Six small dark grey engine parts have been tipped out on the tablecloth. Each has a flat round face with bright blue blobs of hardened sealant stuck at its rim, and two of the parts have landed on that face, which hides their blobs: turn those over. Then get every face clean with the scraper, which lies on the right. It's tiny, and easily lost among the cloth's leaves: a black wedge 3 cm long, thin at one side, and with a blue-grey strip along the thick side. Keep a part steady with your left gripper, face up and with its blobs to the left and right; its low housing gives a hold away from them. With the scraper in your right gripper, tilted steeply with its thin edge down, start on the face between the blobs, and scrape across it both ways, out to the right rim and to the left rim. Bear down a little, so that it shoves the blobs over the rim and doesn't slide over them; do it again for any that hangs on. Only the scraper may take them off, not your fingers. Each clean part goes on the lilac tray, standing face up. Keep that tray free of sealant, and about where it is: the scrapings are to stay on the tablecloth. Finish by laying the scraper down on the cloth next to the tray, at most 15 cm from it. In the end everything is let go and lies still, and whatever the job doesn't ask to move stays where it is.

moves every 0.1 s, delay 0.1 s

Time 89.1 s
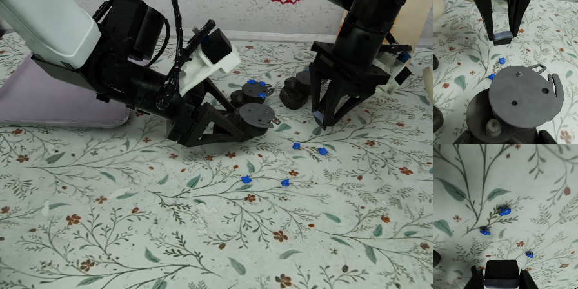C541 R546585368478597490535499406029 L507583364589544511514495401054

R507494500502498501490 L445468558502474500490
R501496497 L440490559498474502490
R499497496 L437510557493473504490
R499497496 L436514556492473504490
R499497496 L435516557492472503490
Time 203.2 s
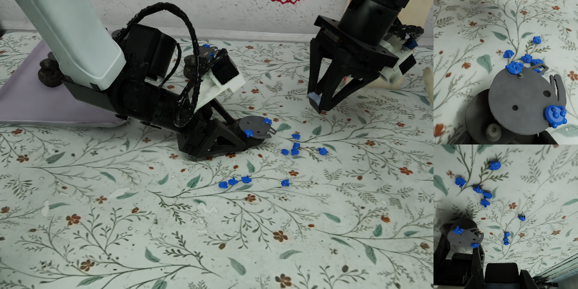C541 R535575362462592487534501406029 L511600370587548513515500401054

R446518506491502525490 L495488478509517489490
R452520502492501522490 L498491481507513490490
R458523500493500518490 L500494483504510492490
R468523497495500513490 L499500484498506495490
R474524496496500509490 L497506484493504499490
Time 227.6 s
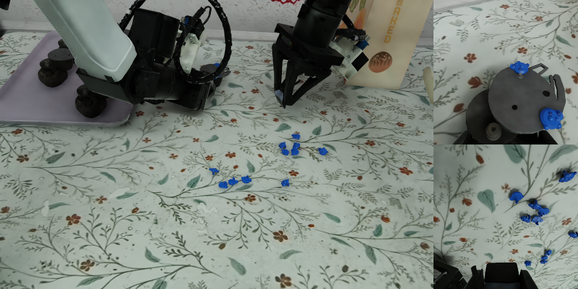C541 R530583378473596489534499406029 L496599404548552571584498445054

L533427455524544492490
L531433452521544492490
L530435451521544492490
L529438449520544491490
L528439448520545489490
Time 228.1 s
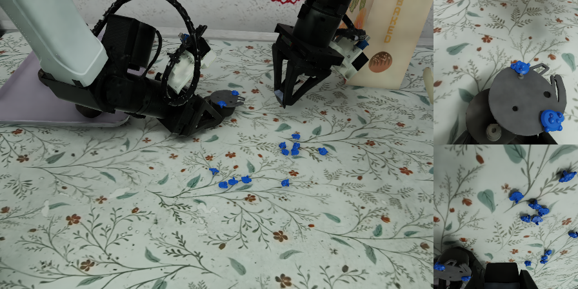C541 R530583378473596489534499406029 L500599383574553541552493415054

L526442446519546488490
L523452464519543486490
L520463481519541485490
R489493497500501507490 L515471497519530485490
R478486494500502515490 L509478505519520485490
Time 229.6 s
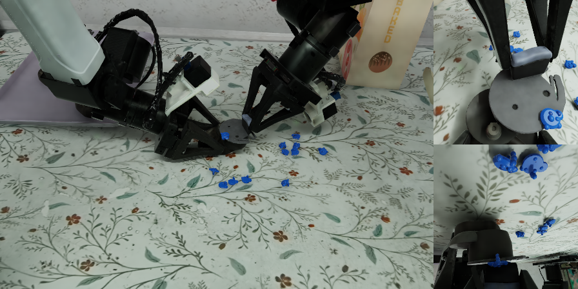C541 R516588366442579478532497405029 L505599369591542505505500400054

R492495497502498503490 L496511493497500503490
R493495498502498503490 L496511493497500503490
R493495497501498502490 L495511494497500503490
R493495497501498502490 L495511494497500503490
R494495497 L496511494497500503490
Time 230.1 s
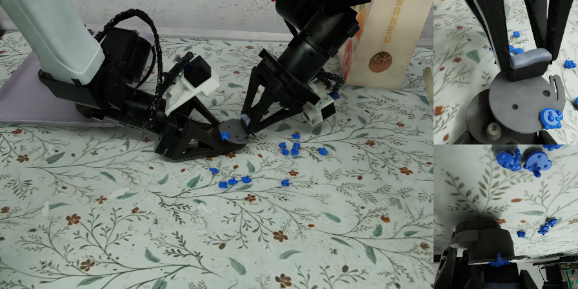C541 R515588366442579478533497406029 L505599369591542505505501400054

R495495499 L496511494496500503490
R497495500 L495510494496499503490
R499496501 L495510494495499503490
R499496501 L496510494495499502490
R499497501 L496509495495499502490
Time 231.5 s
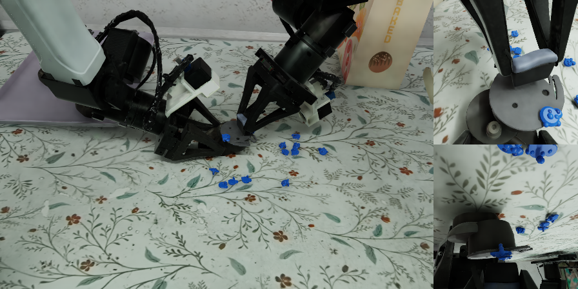C541 R514587365441578478534498406029 L505599369591542504504503400054

L495509495494498502490
L495509495494498502490
R497503504499502505490 L499504499493500500490
R494507507498504509490 L503498504491502497490
R497513503497503508490 L503498504492502497490
R503521498496501505490 L502498504495501498490
R512526495494502497490 L502497503
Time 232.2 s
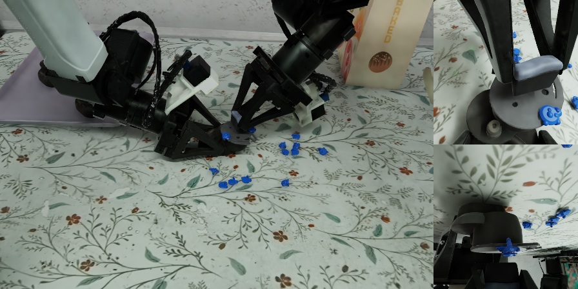C541 R512587366436574478533501406029 L505600369591541500502496400054

R517531492493502491490 L502498503
R508520492495502494490 L500503502499498502490
R500510492497502498490 L498509501498496504490
R494507485495500500490 L495517498495495507490
R491505479494499501490 L492525494493494510490
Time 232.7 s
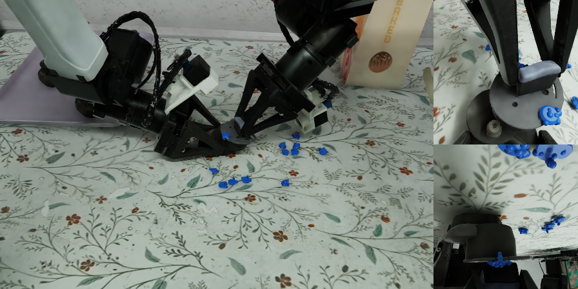C541 R513589365436573478532499405029 L505600369591540499502495400054

R489509461485496500490 L488535492491493513490
R490513447476495500490 L485544490489491517490
R485506438471493503490 L482551490489490520490
R478498426466491507490 L479557490488488523490
R476495426466491508490 L478559491488487524490
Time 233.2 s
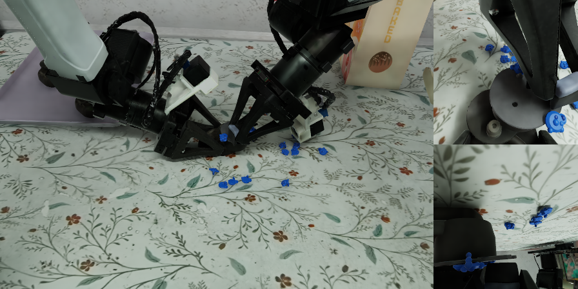C541 R509588356435569468536491407029 L505600369591540499501496400054

R487497447472495505490 L477561491488487525490
R498502470479500502490 L485539504496489519490
R502507481483501499490 L493517517504490512490
R508498517502505497490 L498503517506493507490
R512486551520510496490 L503489516508496501490
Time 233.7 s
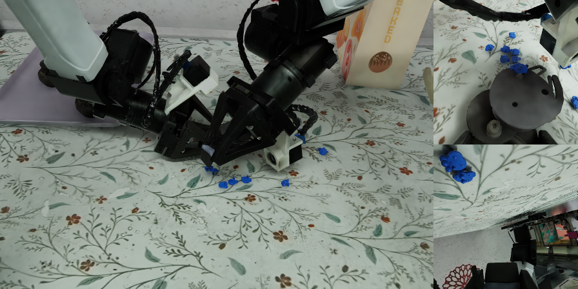C541 R501583341432554450546478414029 L505600369591540499501496400054

R530498570530512480490 L504485512507498499490
R547512578535514464490 L505480509506499497490
R543528554526510458490 L504481509506499497490
R535539527515507458490 L504482510506499498490
R526536511508504462490 L504481510506499498490
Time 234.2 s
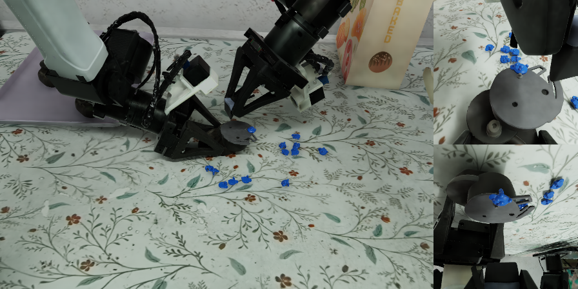C541 R511579365447583485531503405029 L505600369591540499501496400054

R518533505506502465490 L504482510506499498490
R514532502503502473490 L504482510506499498490
R513530500501502479490 L504482510506499498490
R517534497497502485490 L504482510506499498490
R519537495495501489490 L504482509506499498490
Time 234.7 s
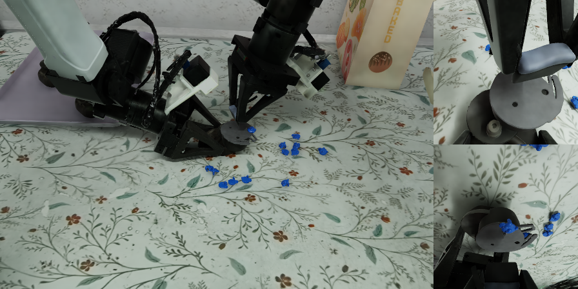C541 R511584366467594490532501405029 L505600369591541499501496400054

R521529496497501485490 L500497504501498501490
R524524498500502479490 L496512499497497504490
R532517499500502479490 L493520495494496506490
R539512498500501482490 L489528491491495508490
R552522493495502477490 L484539487488493512490
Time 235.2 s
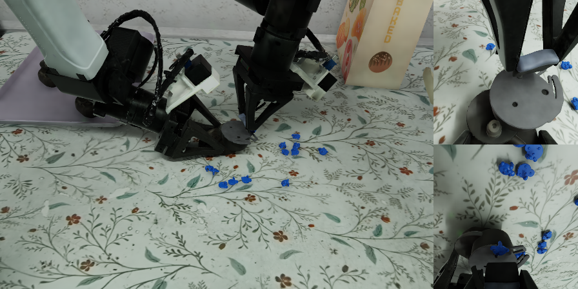C541 R516587365479597491532498405029 L505600369591542500502495400054

R563529490493502472490 L479549482484492516490
R580528488491503464490 L474557477481491519490
R598528485489503456490 L468566473477489523490
R602526483489503454490 L466569471476489524490
R582518483489501462490 L464572469475488525490
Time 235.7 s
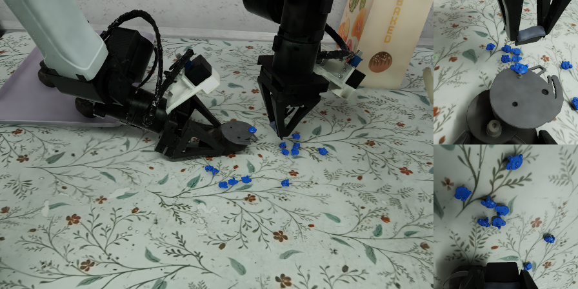C541 R535591364503599486525486404029 L505600369591542500503495400054

R554513485491498473490 L472553483482489519490
R539512487492498479490 L479534496490491514490
R501496504500496503490 L489517501496494508490
R468480521508495525490 L498499506502498501490
R454476524508496537490 L501479505506502496490
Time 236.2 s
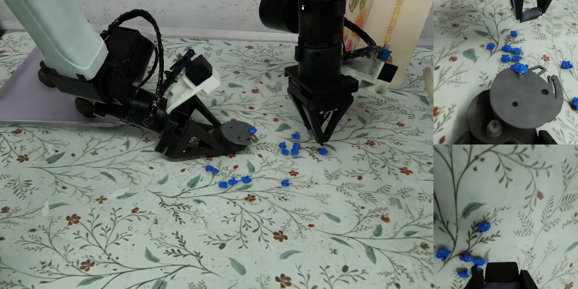C541 R539590364508598485527483405029 L505600369590543501503496400054

R450475523506499541490 L504457506510506491490
R468487514501499528490 L495449503507505493490
R483500507499499515490 L488441499504505494490
R494505502498499506490 L488449498502504494490
R499507501 L492461498502503493490
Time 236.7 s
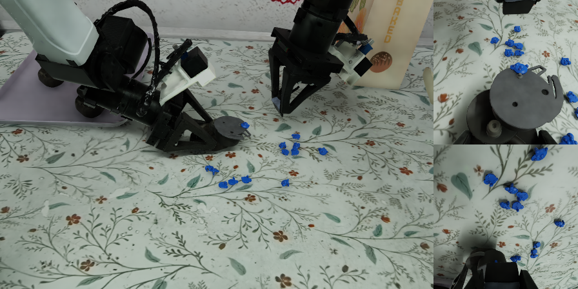C541 R527581370474596492531500405029 L500596369587549503507493401054

R503508501 L501471497503505492490
R505509502 L506476495503506491490
R505509502 L508473496505507489490
R505509501 L510470498506508487490
R504508499499500497490 L511469498507508486490
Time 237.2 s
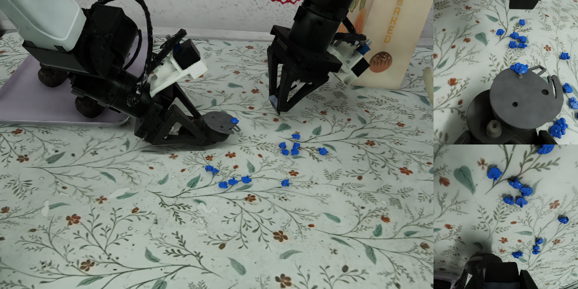C541 R527581370472596492531501405029 L497595369584554504512490401054

R503508499499500497490 L511468498507508486490
R503507498 L511469498506508486490
R502505499 L510470497506508487490
R501503499 L510473496504508487490
L509478494502508488490
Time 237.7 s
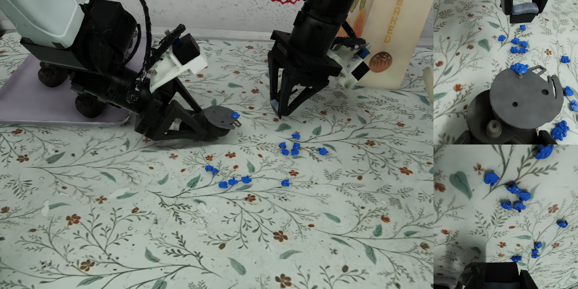C541 R527583370473596491531499405029 L497592370586551506510495401054

L508483494500507490490
L507487494499506492490
L506490495499504494490
L504493496498503495490
L502497496498502497490
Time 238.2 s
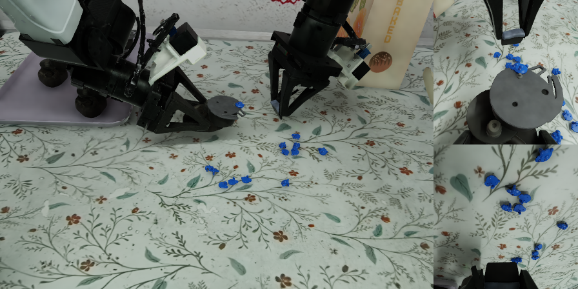C541 R527583370474596491531499405029 L499588369590544502505496400054

L501499497
hold
L500502499
L500502500
L500502500
L500502500
L500503500
L500503500
L500503500
L500503500
R501499497498500500490 L501511500
R503499494496500500490 L503519499
R502499494494500501490 L505525500
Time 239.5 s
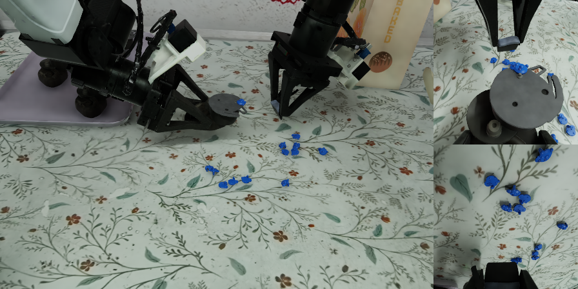C541 R527583370474596491531499405029 L500587369591542501504496400054

R501499494493499502490 L507531499
R500498497493500503490 L508535497
R499493500495500505490 L509536496
R498489503496500506490 L510536493
R497486503497500506490 L509537491
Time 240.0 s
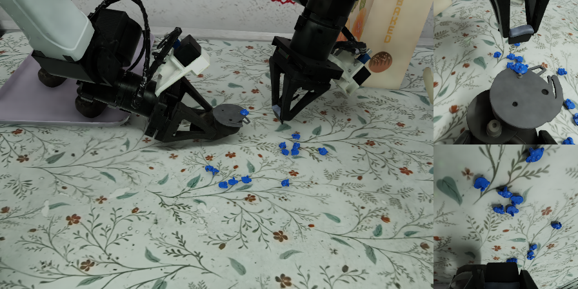C541 R528584369472595485531494405029 L502594371591541501503495400054

R488488506499502507490 L506528493499499503490
R479491507501503507490 L503518496499498503490
R469498502501503505490 L501512498500498503490
R460504499502503504490 L500511499500498503490
R462513492501501502490 L499512498500498503490
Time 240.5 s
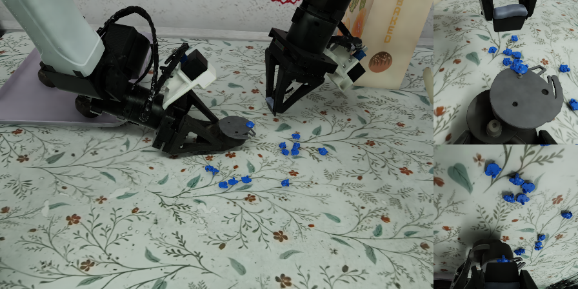C541 R522583370468594487529496404029 L504598370592540500503494400054

R469521490501500501490 L499512497500498503490
R482512495501500502490 L499512498501498503490
R489501499502499504490 L499512497501498503490
R494496501501500503490 L500510497
R495496501501500503490 L500509498
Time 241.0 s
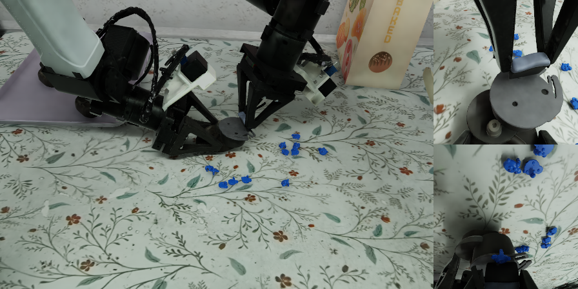C541 R515587367467594487531497405029 L504599369591541501504495400054

R496495501 L500508498
R496495500 L499507500
R497495500 L498506500
R497495500 L498504500
R497495499 L498504500
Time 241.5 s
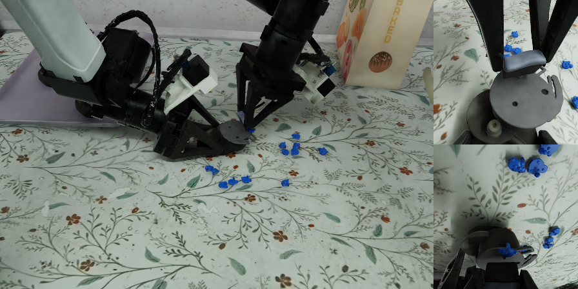C541 R514587368467594488531498405029 L504600369591541502504495400054

R497496499 L498504500
R498496500 L498504500
R499496500 L499504500
R499496500 L499504500
R500497500 L499504500
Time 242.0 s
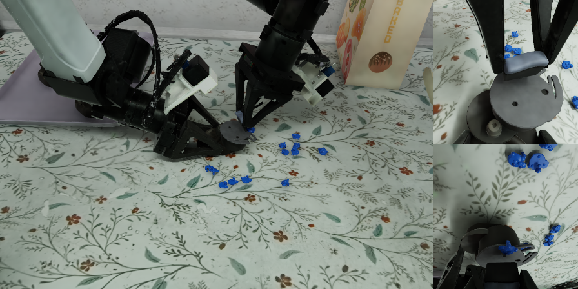C541 R514587367466593487530498405029 L504600369591541502504496400054

R500497500 L499504500
R500497500 L499504500
R500497500 L499504500
R500497500 L499504500
R500498500 L499504500
L499504500
L499503500
L499503500
L499503500
R498506498500500499490 L499503500
R496512496500499497490 L499503500
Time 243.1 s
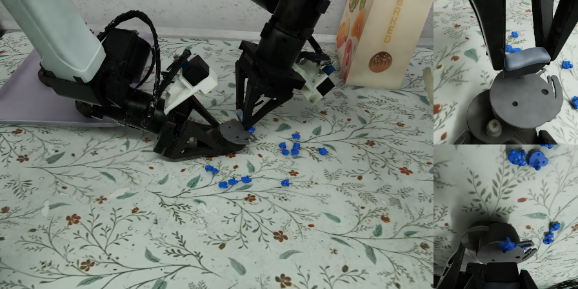C541 R514586367465593488530499405029 L504600369591541502504496400054

R498516495500499496490 L499503500
R502518496500499494490 L499503500
R511521494497500490490 L499503500
R517521491495501488490 L499503500
R518516495498501486490 L497508497497499503490
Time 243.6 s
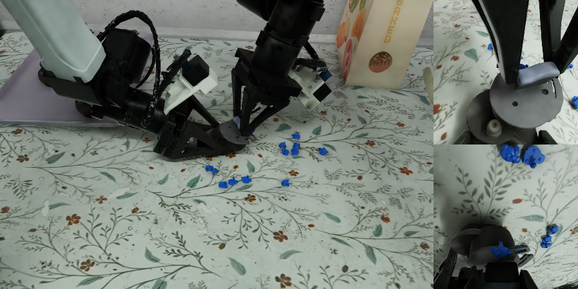C541 R513588366467594487531498405029 L504600369591541502504496400054

R520513499500501483490 L495514494495498504490
R527514499500501480490 L492519492493497506490
R533515500500501478490 L490524491491496508490
R542519497497502476490 L486533487488495511490
R551524493494502473490 L482542483484493514490
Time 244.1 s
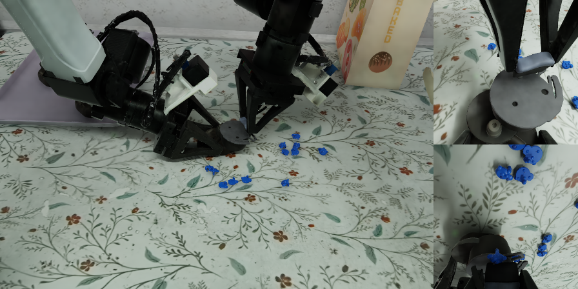C541 R515588365476597490531498405029 L504600369591541502504496400054

R572525490492503465490 L476552478480492519490
R594526488491503457490 L471562471476491522490
R606525487490503451490 L468567468474490524490
R607521485489502451490 L464573465472489527490
R574512488490499465490 L463574464472489528490
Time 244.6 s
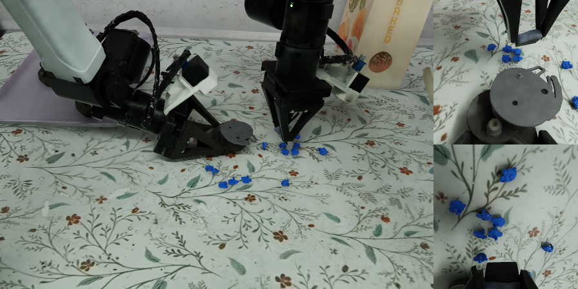C541 R533592364501599487525487404029 L504599369591541502503496400054

R549506489492497476490 L462575463471488528490
R534506490493497482490 L470556477479490522490
R528507491493497485490 L478537491486491517490
R493491507500496508490 L488519497493495510490
R459474522508494530490 L497500503500498503490
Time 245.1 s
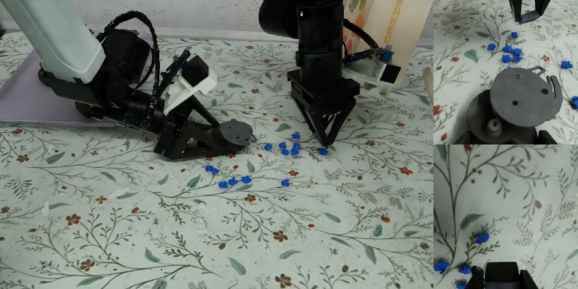C541 R544592363519597484523480405029 L504600369591541502503496400054

R445470526507495541490 L501479503504502498490
R441468525506496545490 L504458504509506494490
R460481517502496531490 L495449500506505496490
R478494508499497517490 L487440497502503498490
R489499504499497508490 L485446497501501498490
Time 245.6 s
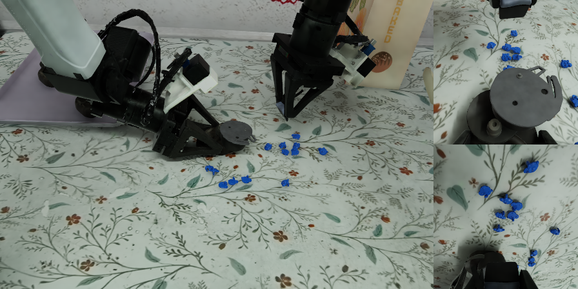C541 R528583369478597491531498405029 L502598368589545501504493400054

R495501504499498504490 L489454500502501497490
R498502505 L497460501505503494490
R500502505 L503463500506505493490
R501503505 L506459502508506490490
R502504503 L507456504509506489490
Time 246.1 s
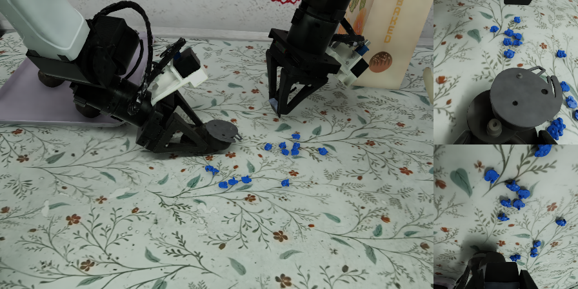C541 R527582370474596491532500405029 L497598367585552502510486401054

R501506501 L508455504510506488490
R501505500 L508455504510506488490
R501503500 L508456504510506488490
L508460503508506489490
L508469500505506489490
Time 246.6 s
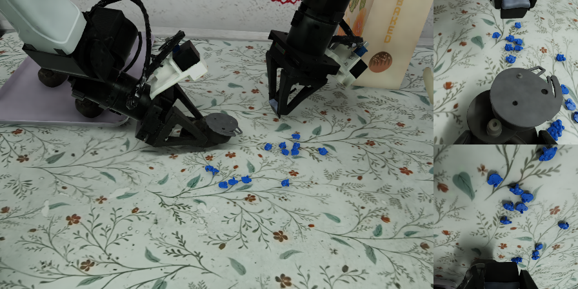C541 R527583371474596490533499405029 L498593369586551504510492401054

L507480495501506491490
L506490491498505493490
L504495492498504495490
L503497494498503496490
L502499496499502498490
